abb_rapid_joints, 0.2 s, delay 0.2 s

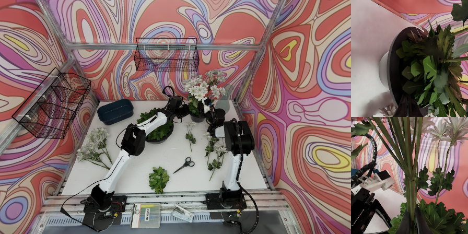R joints 2 118 56 68 -32 -3, 527 -204 182, 83 55 8, 54 -83 12, 5. L joints -38 152 135 -14 14 -53, 538 -157 101, 51 -70 -50, -13 -64 76, 4. Camera -145 -34 857, 64 -2 -77, -2 -100 1
T_ROB_R: MoveAbsJ [1.8,117.8,56.5,67.6,-32.3,-3.3], vmax, fine, tool0;
T_ROB_R: g_MoveTo 4.6;
T_ROB_L: MoveAbsJ [-37.8,151.6,134.8,-13.6,14.5,-52.6], vmax, fine, tool0;
T_ROB_L: g_MoveTo 3.9;

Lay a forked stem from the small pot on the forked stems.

T_ROB_R: MoveAbsJ [2.2,112.4,57.6,61.7,-31.8,-3.6], vmax, fine, tool0;
T_ROB_R: g_MoveTo 2.8;
T_ROB_L: MoveAbsJ [-37.8,152.1,133.3,-14.8,13.9,-52.8], vmax, fine, tool0;
T_ROB_L: g_MoveTo 3.3;
